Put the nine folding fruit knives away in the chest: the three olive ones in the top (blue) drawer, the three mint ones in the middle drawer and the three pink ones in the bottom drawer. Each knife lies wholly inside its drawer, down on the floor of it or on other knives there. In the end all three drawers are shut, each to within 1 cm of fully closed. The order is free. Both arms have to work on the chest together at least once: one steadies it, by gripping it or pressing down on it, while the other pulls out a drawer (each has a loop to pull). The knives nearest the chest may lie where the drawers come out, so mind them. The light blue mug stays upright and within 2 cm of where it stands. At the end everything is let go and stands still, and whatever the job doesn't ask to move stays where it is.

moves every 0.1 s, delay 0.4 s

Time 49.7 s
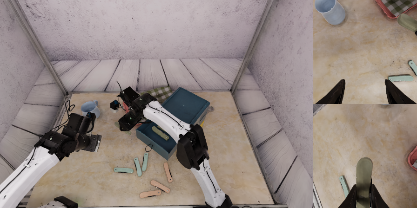C549 R457679371447585506550525583023 L430676347500583555596515478061

R589480455484504493500 L587481479522514474500
R577489460484505496500 L575485477516511476500
R561492464486504498500 L565487478511509479500
R534493473493502501500 L542492490507505486500
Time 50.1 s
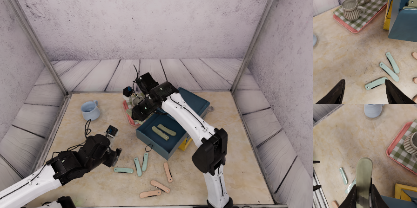C549 R475659369447584516554518582023 L456677339526568568588513454061

R514492482498500503500 L525498500503502493500
R503490488501498504500 L511497505502499496500
R500485492503498505500 L506496505502498497500
R499481494504498505500 L504494505502498496500
